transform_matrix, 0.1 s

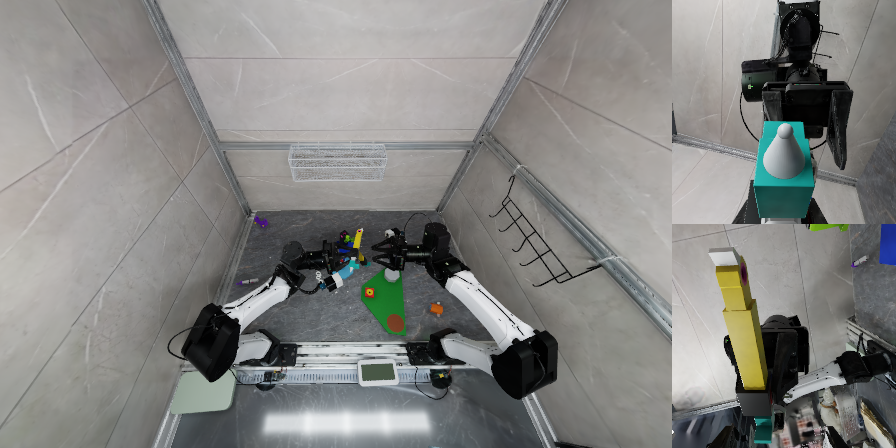R 238 -71 335, 7 99 -11, -20 -9 -97, 50. L 225 7 350, 5 -99 15, -16 -15 -98, 27. Camera -122 65 910, 65 -1 -76, -1 -100 0
right matrix: 0.976 -0.203 0.074 0.238 -0.094 -0.093 0.991 -0.071 -0.194 -0.975 -0.110 0.335; gripper: 0.050
left matrix: -0.986 -0.158 0.048 0.225 -0.024 -0.155 -0.988 0.007 0.164 -0.975 0.149 0.350; gripper: 0.027

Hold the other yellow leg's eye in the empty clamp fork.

right matrix: 0.975 -0.216 0.055 0.234 -0.076 -0.091 0.993 -0.070 -0.209 -0.972 -0.105 0.336; gripper: 0.051
left matrix: -0.978 -0.208 0.001 0.212 0.025 -0.120 -0.993 0.002 0.206 -0.971 0.122 0.341; gripper: 0.000
